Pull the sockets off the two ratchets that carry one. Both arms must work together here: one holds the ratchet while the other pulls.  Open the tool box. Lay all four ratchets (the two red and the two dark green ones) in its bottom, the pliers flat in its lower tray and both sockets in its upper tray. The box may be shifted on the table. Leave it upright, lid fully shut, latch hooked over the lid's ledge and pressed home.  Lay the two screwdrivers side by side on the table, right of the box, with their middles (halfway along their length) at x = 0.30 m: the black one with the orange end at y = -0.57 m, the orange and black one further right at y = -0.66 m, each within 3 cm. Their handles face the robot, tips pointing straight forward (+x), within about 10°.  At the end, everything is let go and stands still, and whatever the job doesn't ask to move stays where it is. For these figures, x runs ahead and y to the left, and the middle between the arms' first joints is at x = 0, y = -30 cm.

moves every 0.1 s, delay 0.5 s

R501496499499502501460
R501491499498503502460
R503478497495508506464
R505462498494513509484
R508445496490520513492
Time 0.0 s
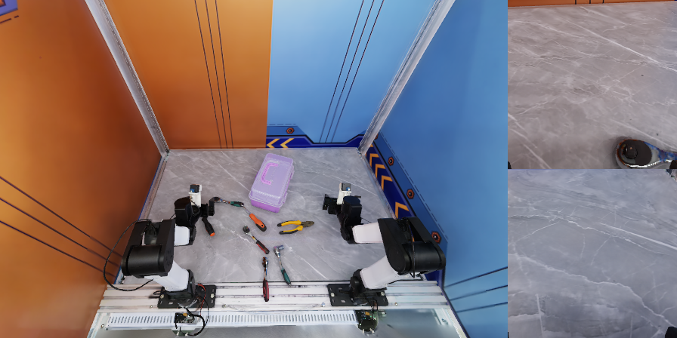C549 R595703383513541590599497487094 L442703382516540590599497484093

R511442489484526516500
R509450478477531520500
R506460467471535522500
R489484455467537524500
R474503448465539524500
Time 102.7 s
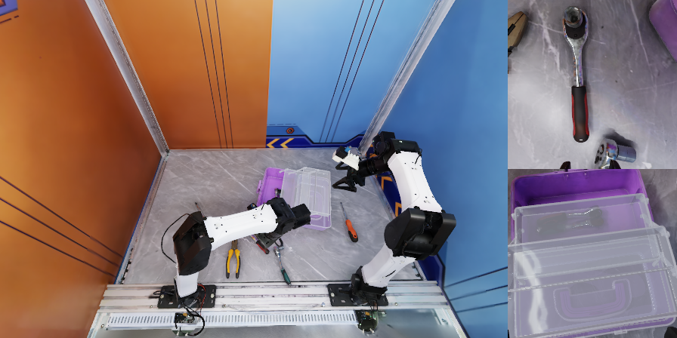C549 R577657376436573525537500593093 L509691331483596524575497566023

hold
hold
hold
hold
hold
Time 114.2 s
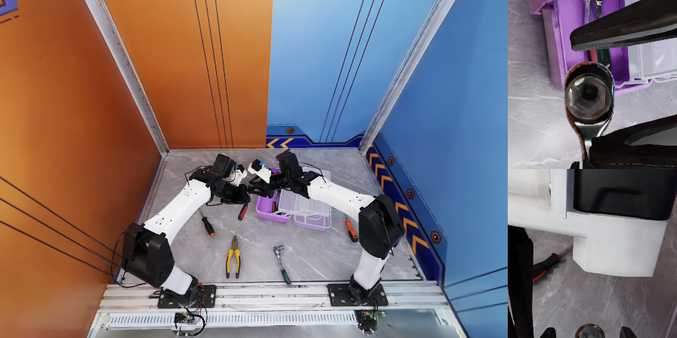C549 R494669374412545516521507597039 L493675360556581518581449471012

hold
R500501500500500500461
R500501500500500500461
R500502500500500500484
R501501500500500500485
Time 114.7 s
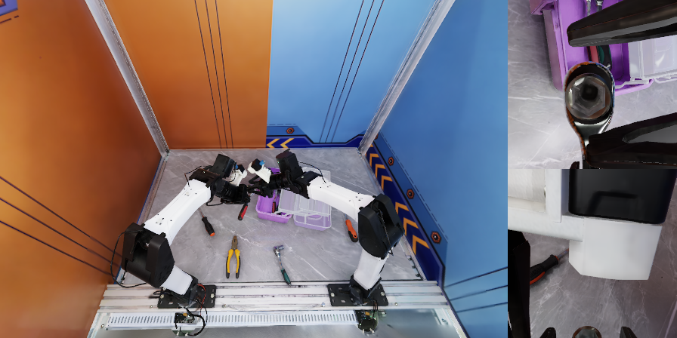C549 R494669374412545516522507597039 L493676360556581518581450471012

R501501500500500500485
R501501500500500500485
hold
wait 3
R498497500 L501502499
R496493500 L502504499
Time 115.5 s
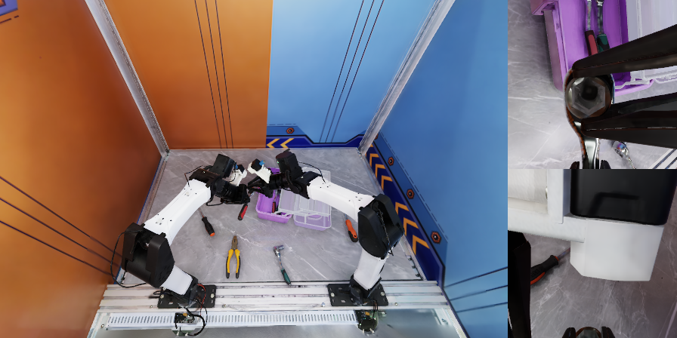C549 R494669374412544516521506597016 L493676360556581518582450471012

R494489502 L503505499
R493485503 L504507499
R491481503 L504508499
R490477503 L505509498
R490477501 L505508497
R491476500503499503490 L505507496
R491476499503499504490 L504507495
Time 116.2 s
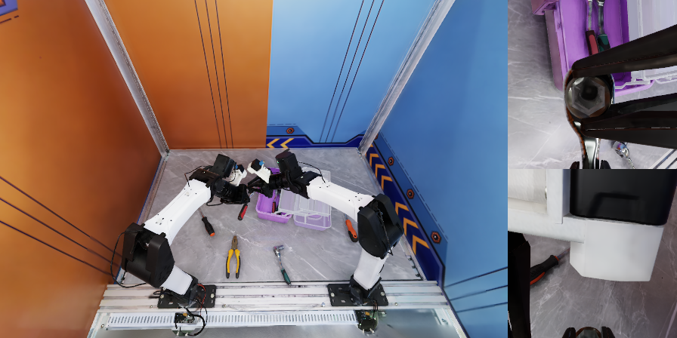C549 R493669374412546516522507597016 L493676360556581518582450472012

R491476499503498504490 L504507495
R491476499504498505490 L504507495
R490474499504498505490 L504506495
R490474499505498506490 L503505496
R490475499505498506490 L503505495
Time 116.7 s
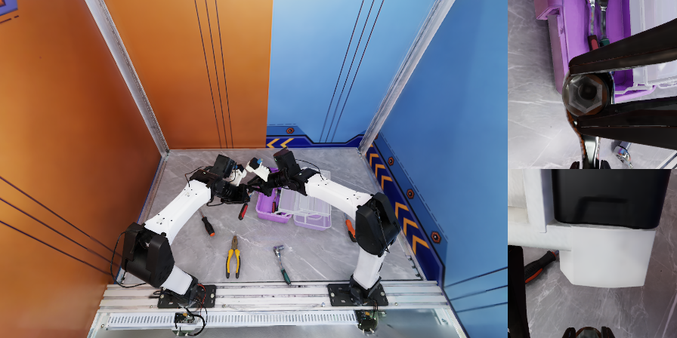C549 R493670375414549517524509597016 L493676361556581520582450473012

R491479498505497506490 L502505495
R502498499 L498501501
R504500500 L497502501
R504500500 L498501501
R504501500 L498502501
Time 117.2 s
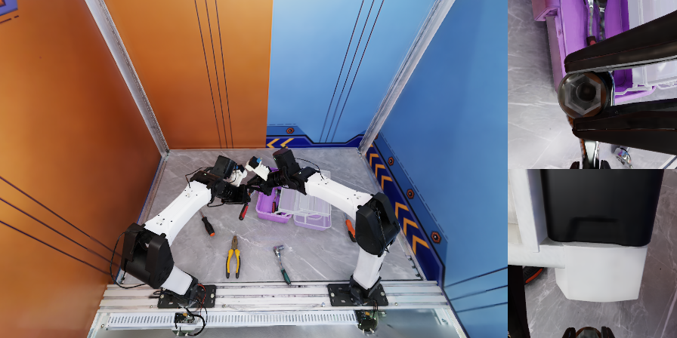C549 R490664375413546517523507597016 L495678359556581519582450471012

R503502500 L499502500
R503502500
R503502500
R503501500
R503500500
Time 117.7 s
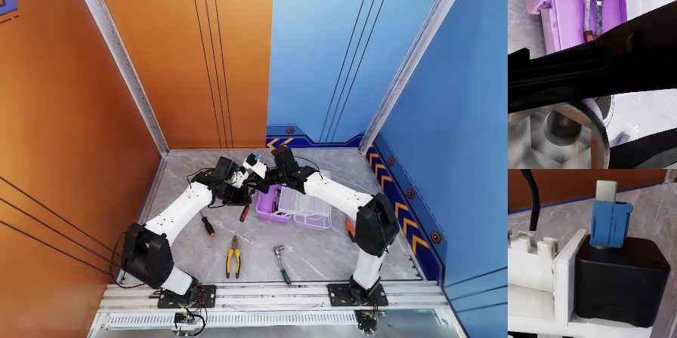C549 R490663375412545516521507597016 L495678360556580519581450471012

R502499500
R502499500
L499498501
hold
hold
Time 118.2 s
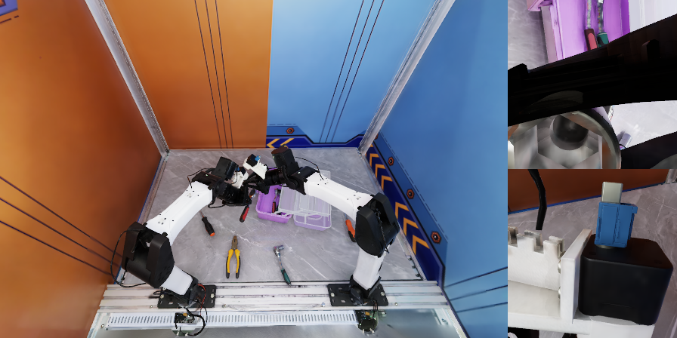C549 R490664375412544516521507598016 L494678359556581518582449472012

hold
hold
L500498501
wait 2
R500502501
R510497499
R520492497
R533489496499501498490
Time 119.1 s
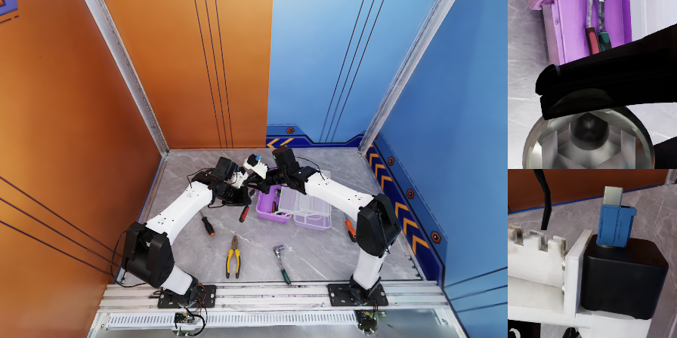C549 R490663374412544516521507598016 L494678359556581517582450472012

R541490494498500497490 L501499502
R551505496495499489490 L501498502
R559521498491498480490 L501498503
R568533501488498473490 L507500510503499503490
R574534502487497469490 L512502517504498506490
R578541501485497466490 L520505530506496512490
